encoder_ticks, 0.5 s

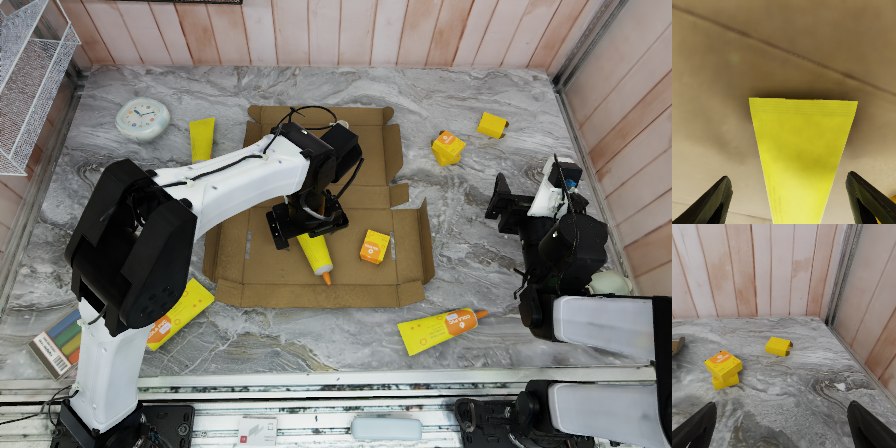R joints -4 84 13 63 5 -2, 364 -340 132, 98 -14 -16, -14 -99 4, 93. L joints -41 125 97 -63 0 -61, 312 34 29, -2 1 -100, 35 -94 -1, 82. Camera -5 8 702, 45 -3 -89, -2 -100 3
2004,3001,2192,2762,2100,2026,93,1583,3474,3152,1334,2052,1352,82

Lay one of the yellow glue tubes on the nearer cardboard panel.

2004,3001,2192,2762,2100,2026,93,1581,3483,3142,1365,2049,1349,68
